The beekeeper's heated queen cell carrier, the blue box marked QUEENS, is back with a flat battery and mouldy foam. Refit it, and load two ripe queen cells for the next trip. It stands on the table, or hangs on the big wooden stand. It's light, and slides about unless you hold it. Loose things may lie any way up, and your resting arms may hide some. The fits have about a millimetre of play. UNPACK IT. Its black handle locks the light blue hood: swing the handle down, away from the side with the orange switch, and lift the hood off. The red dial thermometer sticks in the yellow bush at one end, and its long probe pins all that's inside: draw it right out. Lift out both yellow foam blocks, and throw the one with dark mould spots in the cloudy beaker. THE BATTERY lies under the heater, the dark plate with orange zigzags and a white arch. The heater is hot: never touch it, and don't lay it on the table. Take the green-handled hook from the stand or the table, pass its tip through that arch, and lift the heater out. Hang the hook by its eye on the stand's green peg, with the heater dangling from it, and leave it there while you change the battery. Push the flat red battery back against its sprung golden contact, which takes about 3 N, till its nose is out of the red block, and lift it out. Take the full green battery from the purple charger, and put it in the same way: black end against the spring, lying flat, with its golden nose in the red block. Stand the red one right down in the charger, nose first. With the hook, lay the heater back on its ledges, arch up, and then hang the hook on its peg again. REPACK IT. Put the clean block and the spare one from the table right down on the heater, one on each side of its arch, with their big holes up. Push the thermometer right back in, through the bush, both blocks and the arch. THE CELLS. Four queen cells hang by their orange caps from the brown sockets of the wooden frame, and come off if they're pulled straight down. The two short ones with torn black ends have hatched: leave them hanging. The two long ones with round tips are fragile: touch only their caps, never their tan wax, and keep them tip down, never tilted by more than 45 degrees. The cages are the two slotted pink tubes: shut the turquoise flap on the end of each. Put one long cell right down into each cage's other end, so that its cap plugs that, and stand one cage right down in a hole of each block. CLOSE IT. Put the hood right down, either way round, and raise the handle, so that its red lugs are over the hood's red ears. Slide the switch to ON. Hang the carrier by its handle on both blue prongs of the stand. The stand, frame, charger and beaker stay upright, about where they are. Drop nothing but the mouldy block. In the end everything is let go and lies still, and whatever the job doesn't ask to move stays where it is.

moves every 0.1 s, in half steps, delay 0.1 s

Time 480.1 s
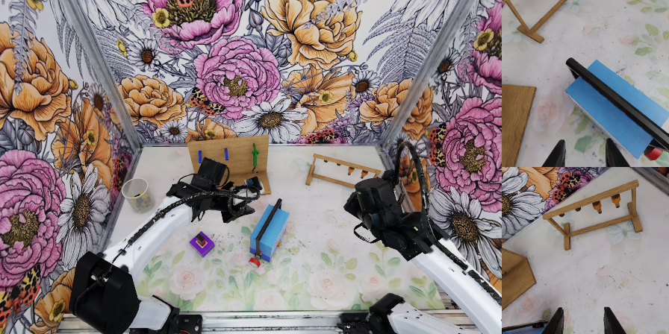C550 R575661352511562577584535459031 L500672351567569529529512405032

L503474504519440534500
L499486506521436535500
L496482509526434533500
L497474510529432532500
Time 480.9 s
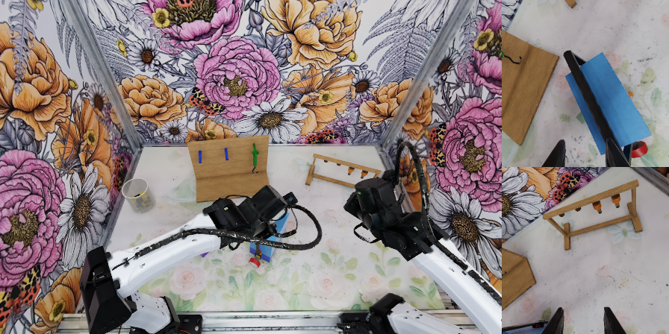C550 R575661352511562577584535459031 L509670340523579557554538425032

L501478503533440528500
L497488505533442528500
L496496507535444528500
L498510513534452526500
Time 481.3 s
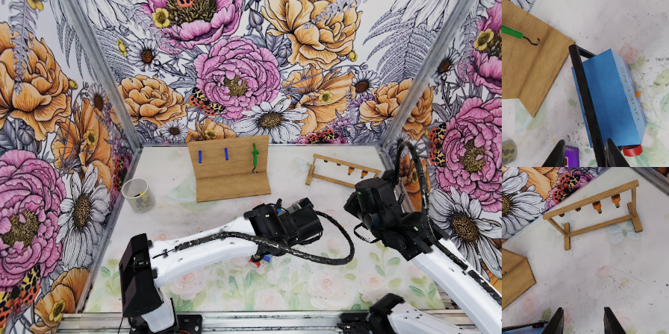C550 R575661352511562577584535459031 L514671337498576566562552442032

L504512515532464520500
L506510519530472517500
L505496521526480511500
L501492525523486507500
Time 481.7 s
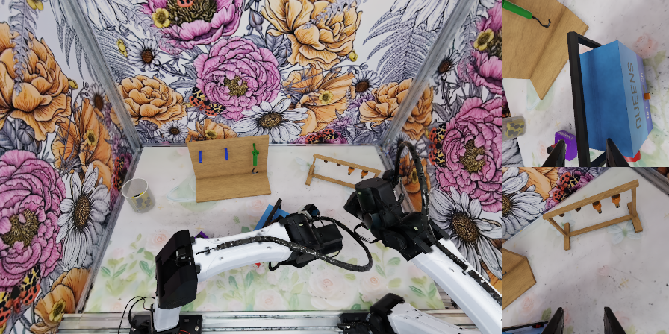C550 R575661352511562577584535459031 L516677337480570568564562455032

L494492526521490508500
L493494528521492508500
L493500528517492511500
L495504529517494511500
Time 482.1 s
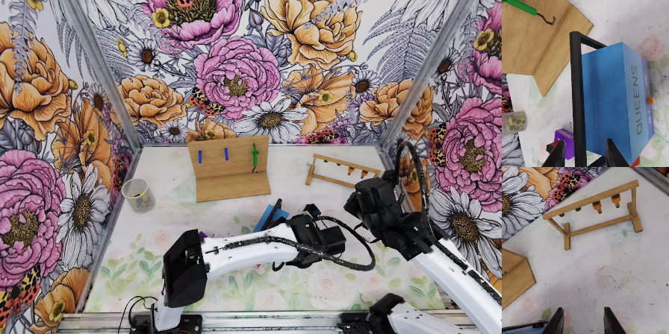C550 R575661352511562577584535459031 L516678337476568569565564460032

L492504530516494512500
L491502531517494511500
L493500528517494511500
L495498524516496508500
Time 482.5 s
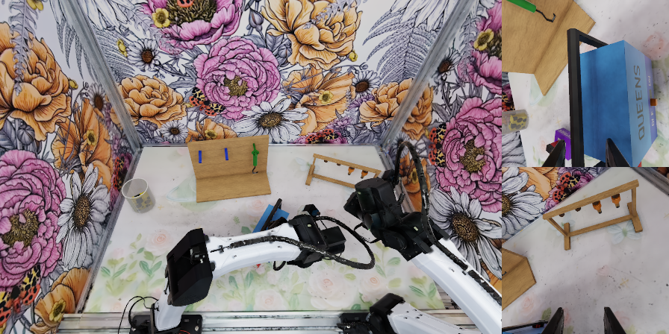C550 R575661352511562577584535459031 L515680338473567569565566461032

L496494522516496508500
L494492522516496508500
L494492522516496508500
L496492522516498508500
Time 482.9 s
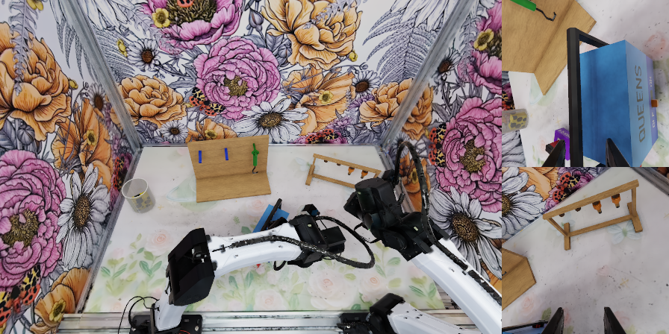C550 R575661352511562577584535459031 L515680339473567569565566462032

L495492520514498507500
L497490516511500505500
L497490510507500504500
L500494504
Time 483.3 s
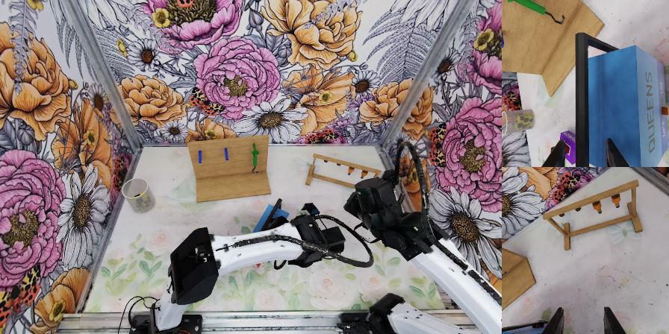C550 R575661352511562577584535459031 L515680341470562572563570466032

hold
hold
hold
hold
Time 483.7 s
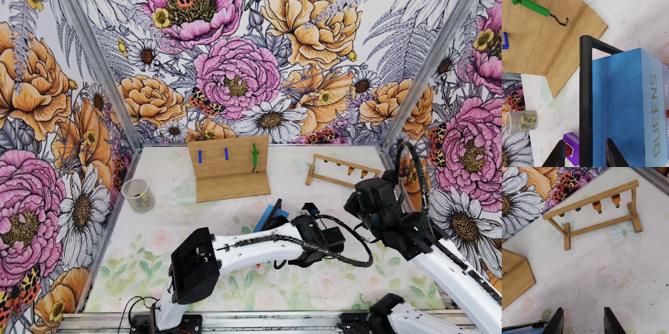C550 R575661352511562577584535459031 L514680342469561573562571467032

hold
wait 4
L502512514499500497500
L506524529499502497500
L497532538
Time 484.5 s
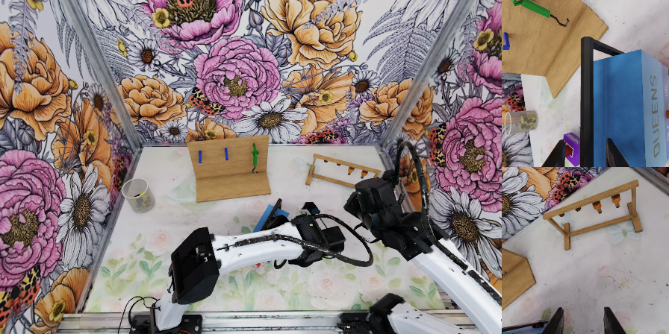C550 R575661352511562577584535459031 L515679342470561573563571467032

L488540539497500501500
L486536529
L489526522497502501500
L496518512
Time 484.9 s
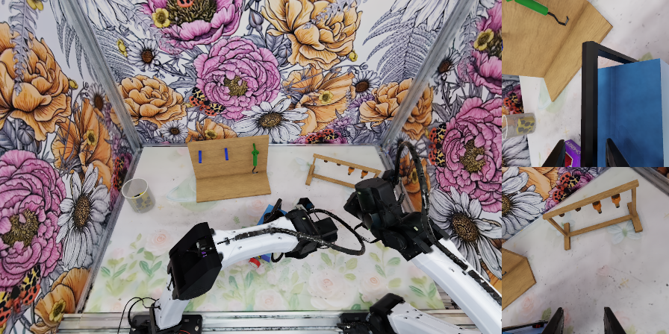C550 R575661352511562577584535459031 L512684348468561572563571468032

L499510506
L501506503
L500506500
L498506499498502499492
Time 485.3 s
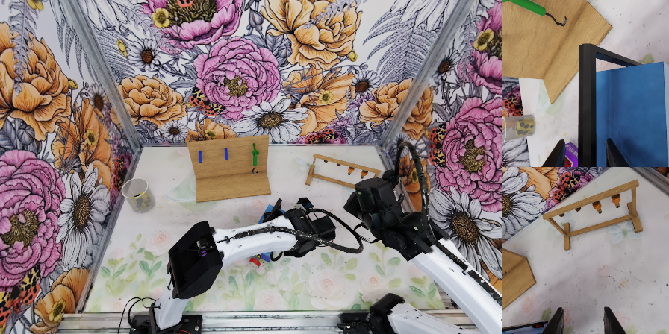C550 R575661352511562577584535459031 L512685349468561573562571467032

L498506499498502499492
L498504499498500499484
L498500499499500497485
L498496499499500497488
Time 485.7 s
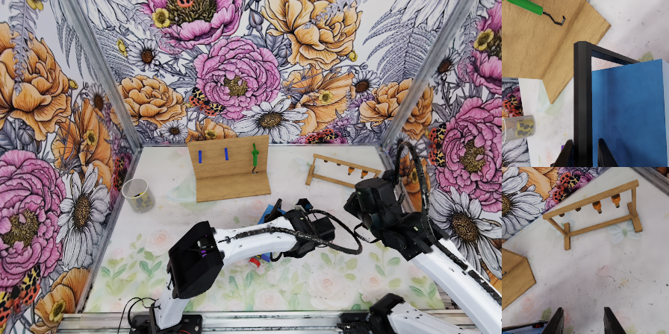C550 R575661352511562577584535459031 L512686349468561573561572467017

L501498498499500497491
L499498497499500497495
L499498497499500497495
L491470491496500503495
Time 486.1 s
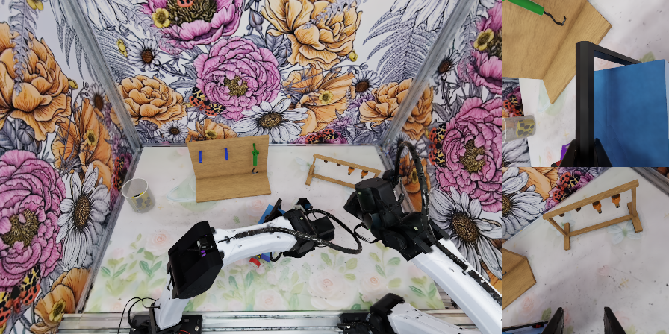C550 R575661352511562577584535459031 L512686349468561573561572467013

L487442487496502507490
L497410492498506504490
L507380499504508500490
L523358525514518489490
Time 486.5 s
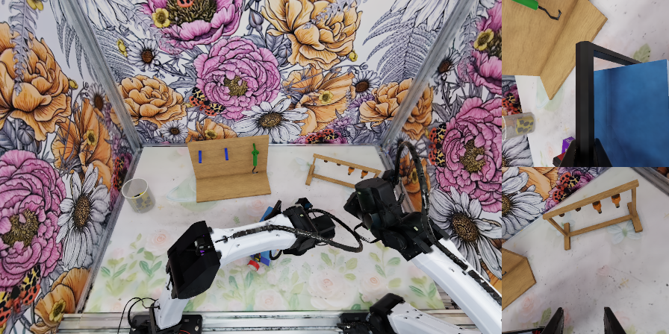C550 R575661352511562577584535459031 L512683347468566568561570461013

L532350545520526481490
L495382555520534486490
L459406565520540492490
L448428559521536497490
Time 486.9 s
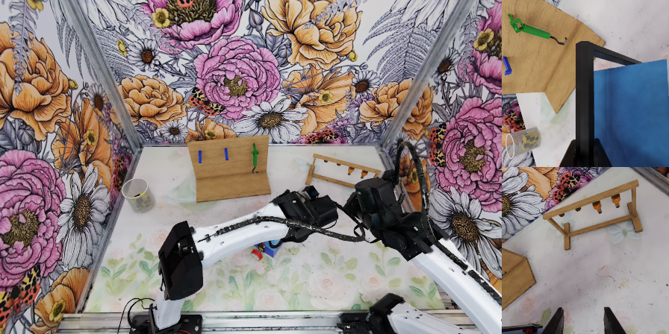C550 R575661352511562577584535459031 L513671351481568571559565453013

L449440562521538499490
L465446565522542495490
L481446562521540488490
L478438567524544487490
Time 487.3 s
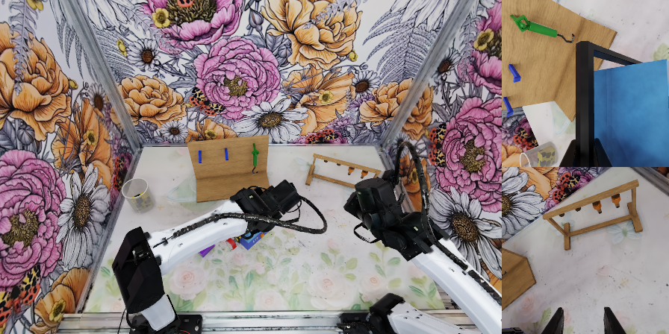C550 R575661352511562577584535459031 L499672357490570571547566442013

L479430574526548484490
L491428569527542482490
L487426572529546483490
L488426574529550483490
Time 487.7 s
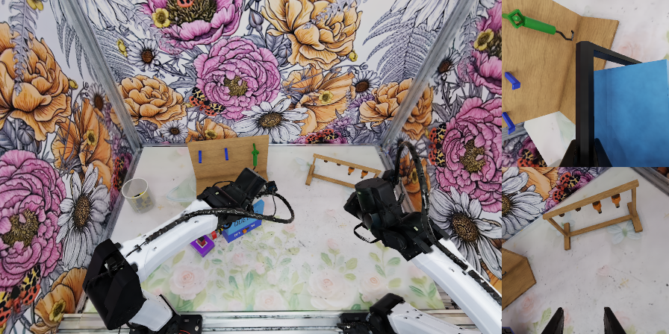C550 R575661352511562577584535459031 L488674364502572569536564432013

L497426565529546481490
L488422570530546484490
L488420574531550482490
L496418567532548480490
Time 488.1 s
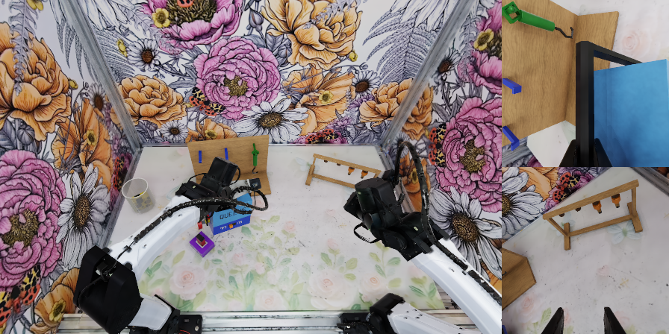C550 R575661352511562577584535459031 L479676370515574565525561425013

L490416575535544484490
L493416577536540486490
L499416580537538485490
L501412579537532485490
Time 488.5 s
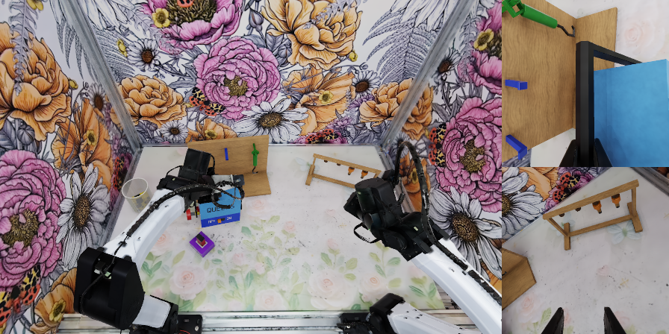C550 R575661352511562577584535459031 L471676376527575561516559421013

L510412574538526485490
L517414571537522487490
L519418565535516488490
L517422564533512487490
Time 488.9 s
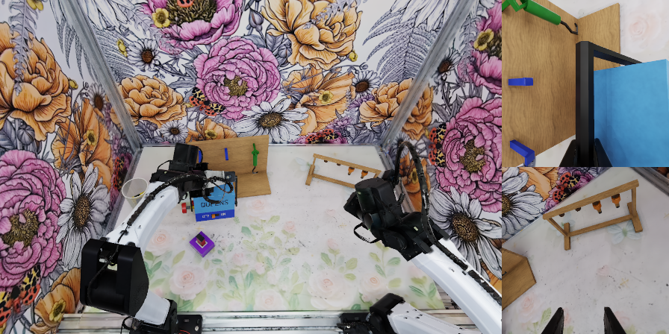C550 R575661352511562577584535459031 L467677380533574559510559420013

L516422563535510488490
L514420563535508488490
L514420563535508488490
L513420564535508488490
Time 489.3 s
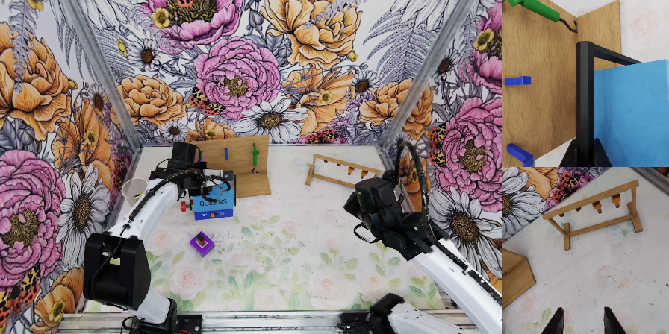C550 R575661352511562577584535459031 L466678382534574558509559420013

L514418563535508488490
L518416558535508488490
L520414554534508490490
L524412552535508488490
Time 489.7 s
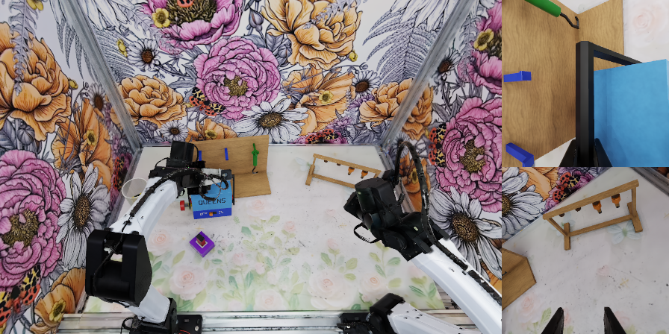C550 R575661352511562577584535459031 L465679383534574558509558419013

L524414552535508488490
L523418549532506489490
L519422547531506491490
L514436540528504494490
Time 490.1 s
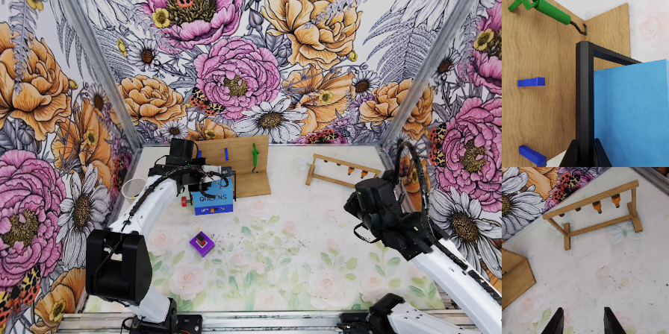C550 R575661352511562577584535459031 L466675386537571560509562422013

L511458528521502495490
L505480516513500497490
L503492508507500499490
L500498504
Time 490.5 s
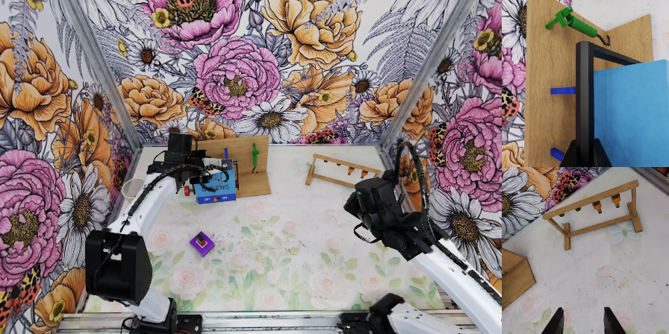C550 R575661352511562577584535459031 L467669390539564566510569428013

hold
hold
L501504498
L499506497
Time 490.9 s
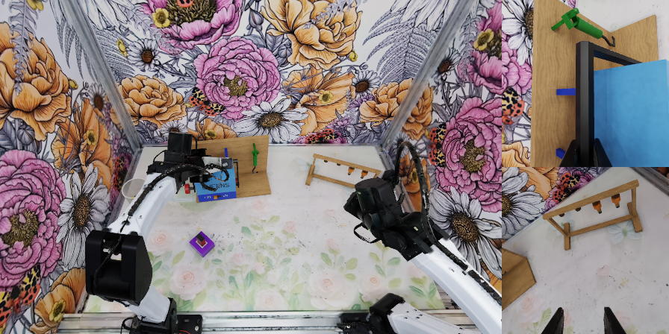C550 R575661352511562577584535459031 L467668390540562567510570429013

L499506497
L497506496
L499506497
L499506497
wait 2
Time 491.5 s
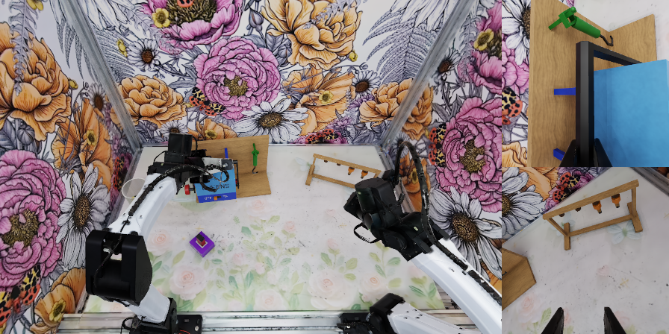C550 R575661352511562577584535459031 L467669390540563567510570429013

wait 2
L497508510507500499490
L497520521513500500490
L497530525512500499490
L495530529509502500490
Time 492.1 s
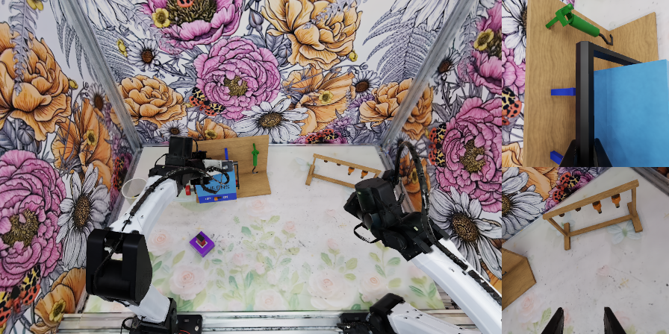C550 R575661352511562577584535459031 L468671391540562568510571430013

L493514541506502501490
L490502547506502501490
L490492551506502501490
L493476555509502500490
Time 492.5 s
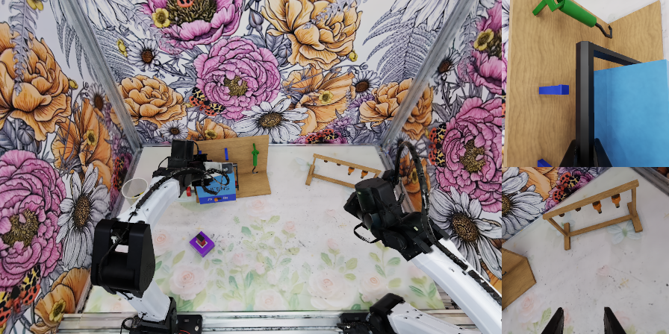C550 R575661352511562577584535459031 L466678395539562568510570429013

L496466545512502499490
L499468529512504499490
L501474516509504500490
L501480512506504501490
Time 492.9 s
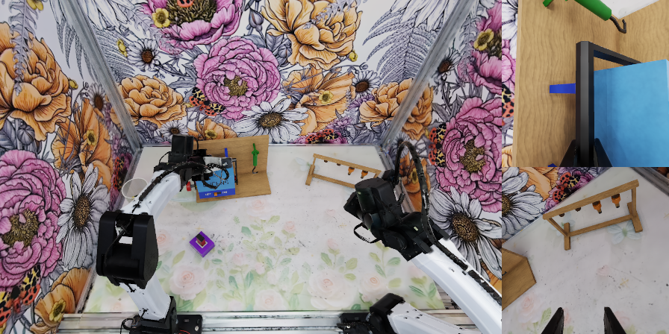C550 R575661352511562577584535459031 L466677400538561569511572431013

L501480512504504500490
L501480512504504500490
L500484518
L497492521
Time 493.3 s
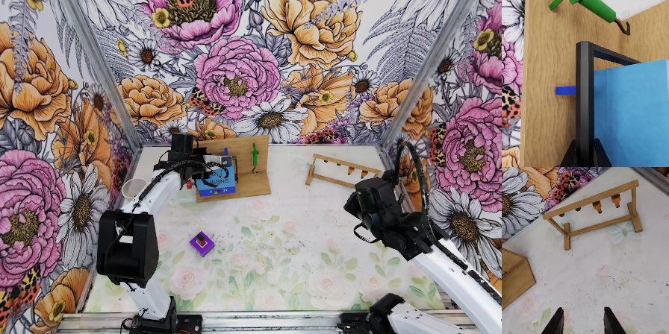C550 R575661352511562577584535459031 L466675401539559570510573432013

L495500524
L495500529
L496500527500500500490
L497502525
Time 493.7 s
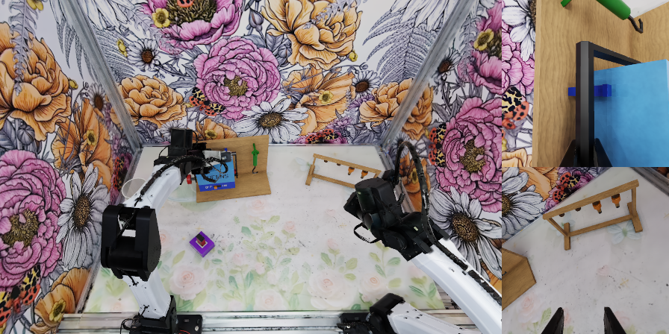C550 R575661352511562577584535459031 L465674406540559571510574433013

L497504514
L498508508
L499512502
L500512500
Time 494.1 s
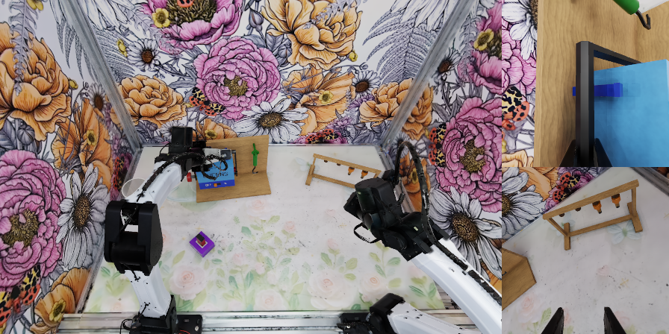C550 R575661352511562577584535459031 L465675408540559571510574433013

L500518500
L498524499
L499530497
L498532495
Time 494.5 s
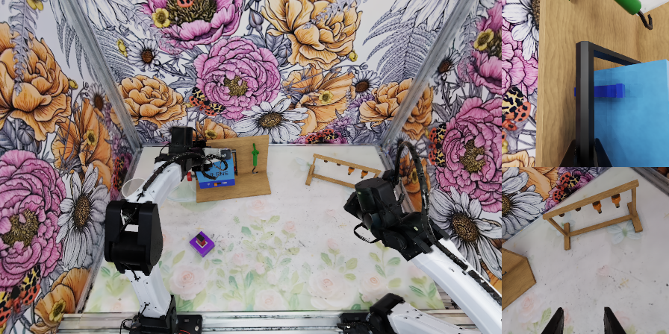C550 R575661352511562577584535459031 L465674408540558571510574434013

L498530495
L499524497
L499520497
L499520497
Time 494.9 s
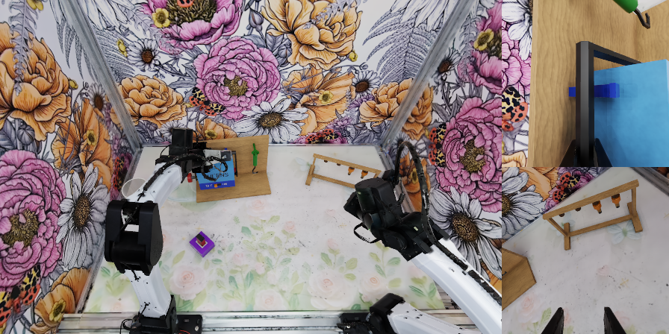C550 R575661352511562577584535459031 L465676408540558571510574434013

L497520496
L497518496
L499514497
L501506498
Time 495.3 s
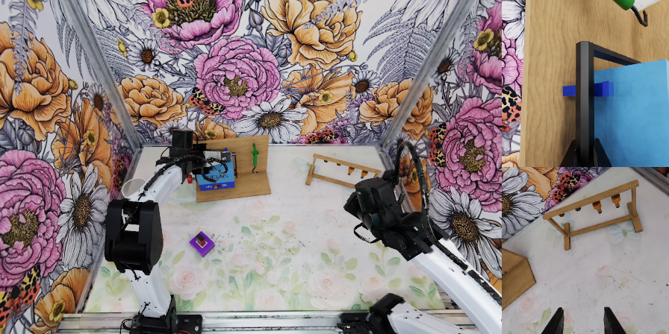C550 R575661352511562577584535459031 L465678408540558571510574433013

L501504498
L501504498
L501504498
L501504498
L501504498
L501504498
L501504498
L501504498
L499504497
L499504497
L501504498497500501518
L501504498497500501518
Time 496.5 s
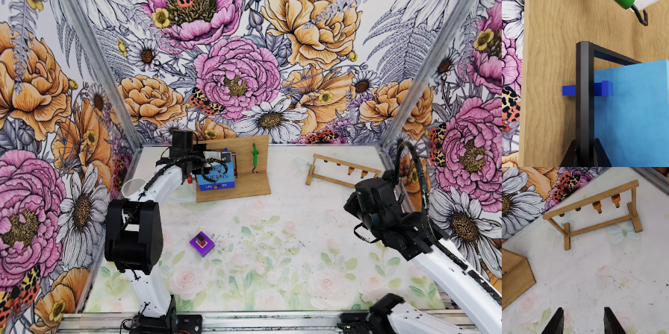C550 R575661352511562577584535459031 L465678408540558571510574434014

L499504497497500501515
L496516489490498502500
L496516489490498502500
L496518489490498502500
L496516489490498502500
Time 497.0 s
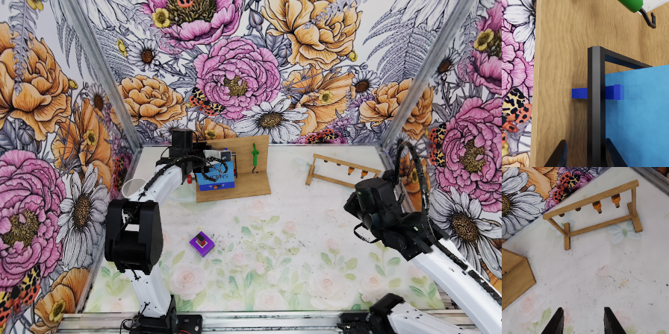C550 R575661352511562577584535459031 L465676409541555573510576436030

L498514490490498502500
L492504480492500503500
L487492471493500501500
L482478464
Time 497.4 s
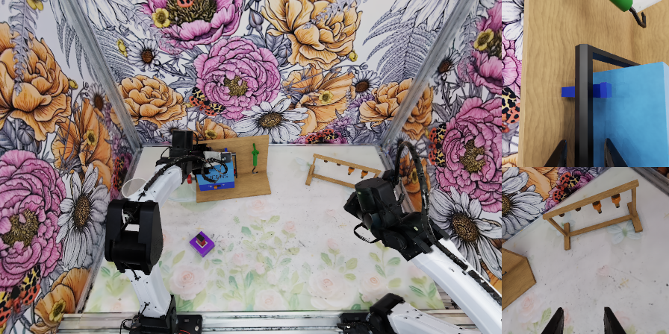C550 R575661352511562577584535459031 L465678407540559570510573433030

L478466458
L481468444
L486482433
L489496432
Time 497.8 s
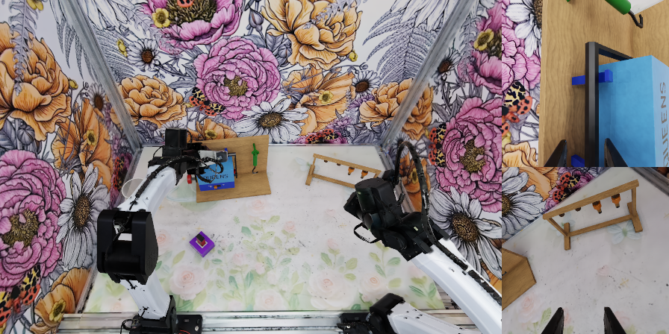C550 R575661352511562577584535459031 L462671402539558571510574434030

L492504449
L494506459
L495510464
L497510465496500500500
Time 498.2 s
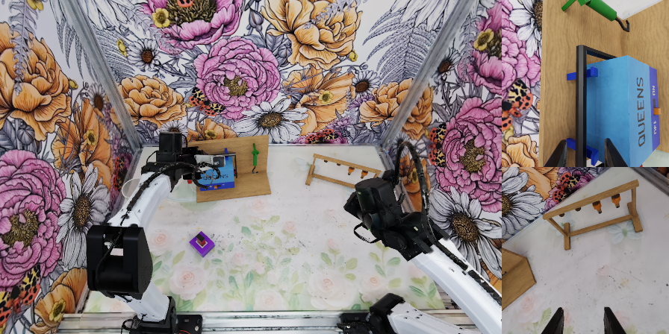C550 R575661352511562577584535459031 L461669395540558571510574434030

L496506467
L496506471
L495506473
L495510473497500501500
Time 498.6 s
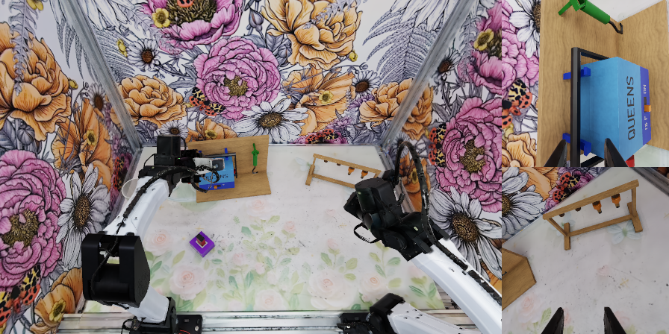C550 R575661352511562577584535459031 L461667391540558571510574433030

L495510473
L497512479
L495512487
L496516489
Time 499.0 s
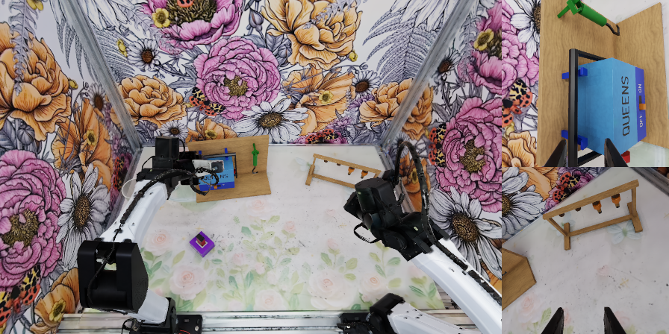C550 R575661352511562577584535459031 L461667389540558571510574434030

L495518491
L495516491
L497516492
L496512494
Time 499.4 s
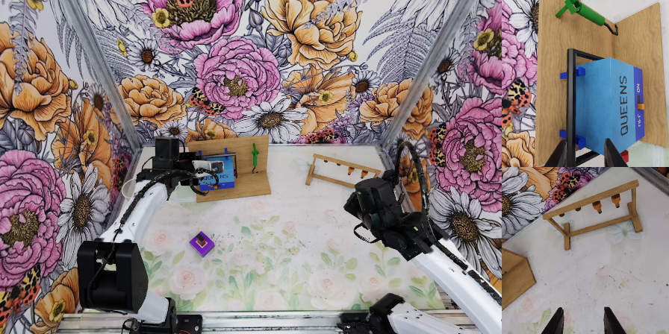C550 R575661352511562577584535459031 L461668388540559570510574433030

L497506496
hold
hold
hold
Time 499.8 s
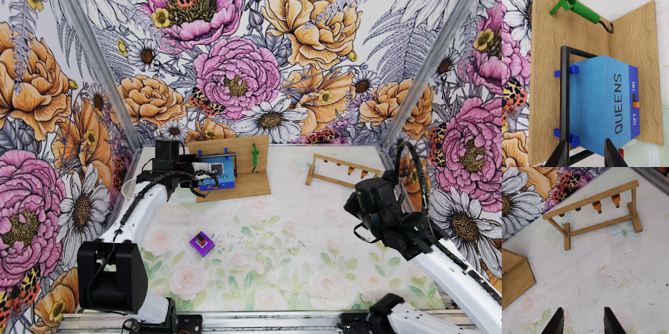C550 R575661352511562577584535459031 L460669387540560570510573432030

hold
hold
R474498516509498500540
R447496532518494500540
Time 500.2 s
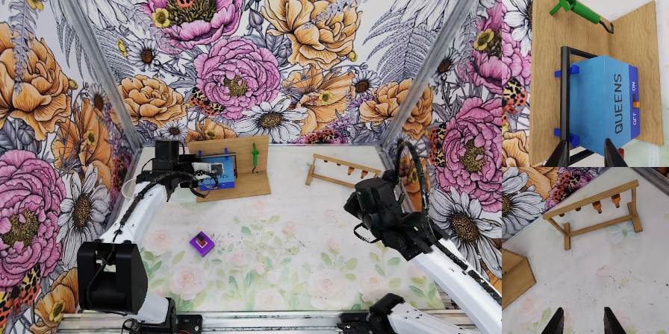C550 R574660352511562577584535459040 L460669387540560570510573432030

R445498535521494499540
R439510537520494496522
R437514533518494495513
R425520534517490493500
